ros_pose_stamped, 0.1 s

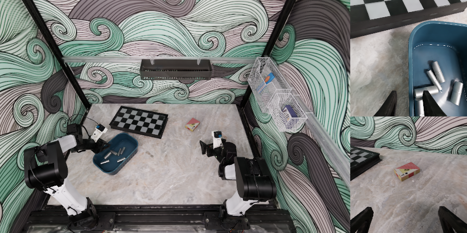R 378 -261 105, 90 32 -30, 31 -95 -9, 93. L 376 329 66, 45 -50 -74, -59 -79 17, 36. Camera -131 -64 909, 65 -1 -76, 0 -100 1
right_pose: {position: {x: 0.3778, y: -0.2610, z: 0.1047}, orientation: {x: -0.799, y: -0.103, z: -0.578, w: 0.128}}
right_gripper: {position: 0.0926}
left_pose: {position: {x: 0.3760, y: 0.3286, z: 0.0659}, orientation: {x: 0.894, y: -0.269, z: 0.305, w: 0.187}}
left_gripper: {position: 0.0360}

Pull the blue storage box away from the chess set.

left_pose: {position: {x: 0.3768, y: 0.3252, z: 0.0537}, orientation: {x: 0.902, y: -0.263, z: 0.295, w: 0.176}}
left_gripper: {position: 0.0364}
